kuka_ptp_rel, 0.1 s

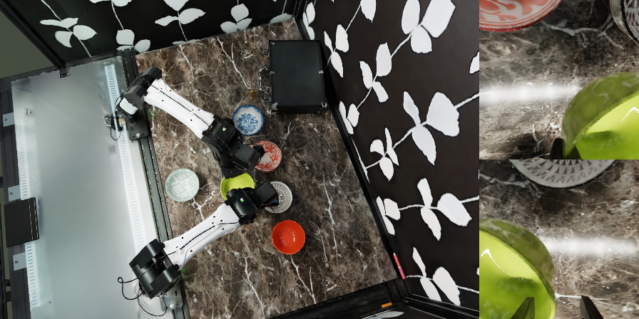R joints 22 98 77 -65 -13 26, 288 -151 123, -1 23 -97, -9 -97 -23, 34. L joints -47 121 105 -63 8 -53, 295 -42 112, 2 -24 -97, 11 -96 24, 4. Camera 251 -294 1132, 8 27 -96, 96 -27 0

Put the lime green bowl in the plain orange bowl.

R: PTP_REL {A1 -0.09, A2 -0.02, A3 0.10, A4 -0.05, A5 -0.17, A6 0.01}
R: GRIP(33.6)
L: GRIP(0.0)
